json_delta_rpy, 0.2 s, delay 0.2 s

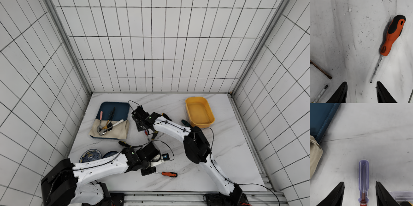R 417 131 52, 49 22 -84, 36 -93 -3, 49. L 157 67 70, 22 -32 -92, -96 -24 -15, 47. Camera -115 53 891, 65 0 -76, 0 -100 0

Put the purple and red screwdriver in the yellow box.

{"right": {"position": {"x": -0.4, "y": -0.8, "z": -5.4}, "rotation": {"roll": -0.7, "pitch": 0.3, "yaw": 0.0}}, "left": {"grip": 0.50}}
